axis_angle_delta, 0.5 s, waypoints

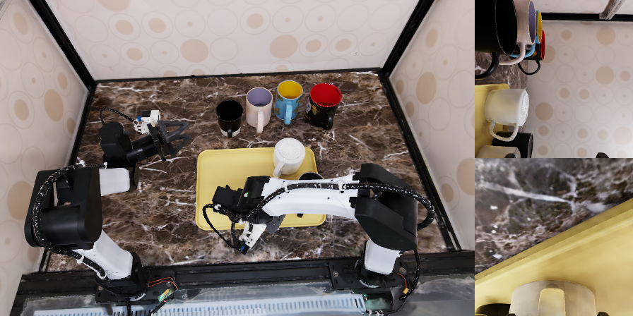R 165 -54 50, 29 -23 -93, 61 80 -1, 49. L 366 163 180, 43 -90 -4, 4 -3 100, 49. Camera -111 33 837, 51 -1 -86, -5 -100 -2

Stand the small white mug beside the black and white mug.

right position: 0.0 0.0 0.0; rotation: -0.15 -0.96 0.23 0.1; gripper: 0.0
left position: 0.3 -0.5 0.1; rotation: -0.01 0.00 1.00 0.5; gripper: 5.0
